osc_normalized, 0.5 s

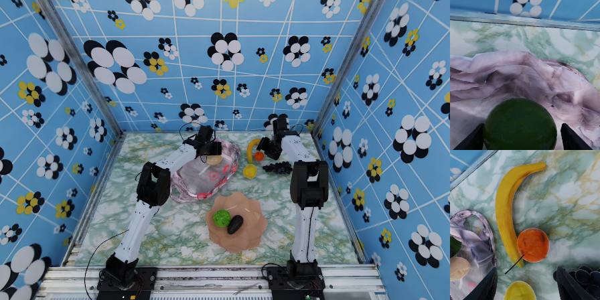R 531 -244 89, 42 26 -87, -31 -86 -41, 63. L 584 10 44, 58 -28 -76, -14 -96 25, 80. Camera -116 -48 888, 64 0 -77, 0 -100 0

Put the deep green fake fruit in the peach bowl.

[-0.204, 0.025, 0.167, -0.123, 0.006, 0.187, -0.37, -0.002, -0.003, -0.013, 0.000, 0.000, 0.000, -0.72]
